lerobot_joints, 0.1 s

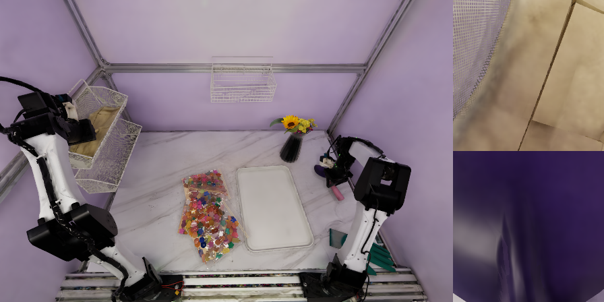R joints -20 130 102 -70 4 -30, 377 -440 18, -15 -1 -99, 19 -98 -2, 21. L joints 32 104 121 -63 10 9, 411 527 332, 67 22 -71, 31 -95 0, 37. Camera -54 58 795, 64 -1 -77, -1 -100 1
{"right_j1.pos": -19.9, "right_j2.pos": 129.5, "right_j3.pos": 101.7, "right_j4.pos": -69.6, "right_j5.pos": 3.5, "right_j6.pos": -30.0, "right_grip.pos": 22, "left_j1.pos": 32.1, "left_j2.pos": 104.1, "left_j3.pos": 121.3, "left_j4.pos": -63.1, "left_j5.pos": 9.8, "left_j6.pos": 9.3, "left_grip.pos": 40}

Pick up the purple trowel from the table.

{"right_j1.pos": -19.7, "right_j2.pos": 118.2, "right_j3.pos": 100.8, "right_j4.pos": -75.7, "right_j5.pos": -2.0, "right_j6.pos": -29.4, "right_grip.pos": 0, "left_j1.pos": 31.5, "left_j2.pos": 104.3, "left_j3.pos": 129.1, "left_j4.pos": -65.8, "left_j5.pos": 10.3, "left_j6.pos": 8.2, "left_grip.pos": 0}
